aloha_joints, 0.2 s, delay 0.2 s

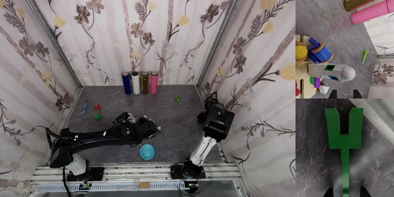R joints -30 114 76 -52 0 18, 311 -479 17, 0 1 -100, -75 -67 -1, 30. L joints -71 95 76 -35 -46 -111, 245 -47 207, 82 -18 -54, 40 -50 77, 19. Camera -141 -59 877, 64 -1 -77, -2 -100 0
[-1.237, 1.650, 1.330, -0.607, -0.803, -1.929, 0.19, -0.524, 1.989, 1.327, -0.911, -0.006, 0.318, 0.30]

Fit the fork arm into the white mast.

[-1.239, 1.647, 1.324, -0.606, -0.803, -1.891, 0.28, -0.524, 1.989, 1.326, -0.908, -0.006, 0.318, 0.00]
